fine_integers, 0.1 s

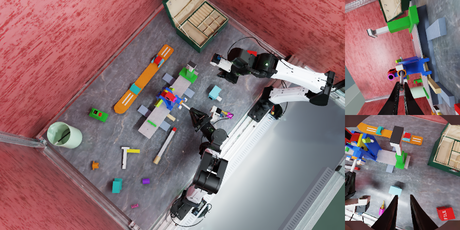R 257 -211 203, 52 19 -83, 34 -94 0, 22. L 248 -11 128, 98 -21 -3, 2 26 -97, 7. Camera 149 255 1323, 13 -16 -98, -77 -64 0
25695,-21133,20322,-28753,-5006,-8647,2189,24817,-1126,12770,-9058,14795,-11551,692

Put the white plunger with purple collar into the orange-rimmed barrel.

25688,-21132,20314,-28744,-4998,-8631,2244,25458,-517,13395,-9687,15024,-10964,0
